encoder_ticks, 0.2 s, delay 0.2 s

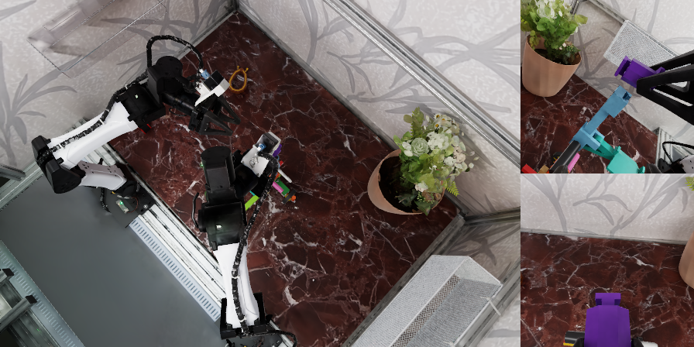R joints 54 108 138 -74 39 32, 339 -17 398, 84 8 -54, 9 -100 0, 25. L joints -8 78 74 -12 62 -16, 334 106 376, 32 -94 -13, -79 -34 50, 45. Camera 179 -152 1166, 15 15 -98, 71 -70 0
2667,3279,3613,1208,2496,2411,25,1954,2934,2889,1915,2749,1861,45

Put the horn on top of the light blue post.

2667,3341,3708,1116,2541,2483,0,1957,2951,2861,2002,2785,1894,46
